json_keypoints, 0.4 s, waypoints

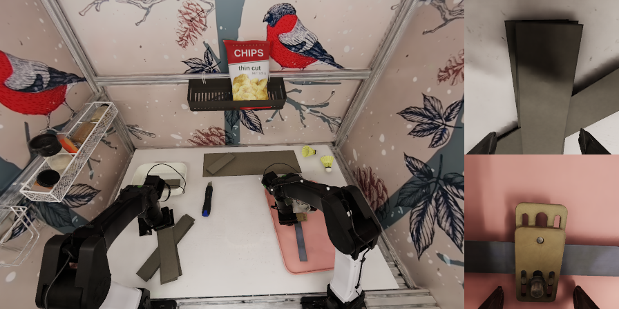R 308 -220 18, 1 -32 -95, -100 4 -2, 57. L 252 287 65, 0 2 -100, 33 -95 -2, 67. Camera -62 18 811, 68 -1 -73, -2 -100 -1
{"right": {"points": [307.0, -181.7, 132.2, 346.0, -221.3, 19.1, 269.4, -217.9, 17.5]}, "left": {"points": [251.7, 284.3, 185.3, 266.0, 245.8, 64.3, 237.5, 328.4, 66.2]}}

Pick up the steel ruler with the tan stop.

{"right": {"points": [307.7, -179.5, 129.9, 347.6, -219.2, 17.1, 270.4, -215.7, 15.1]}, "left": {"points": [252.1, 281.1, 180.9, 265.1, 239.7, 60.6, 237.8, 323.7, 61.2]}}
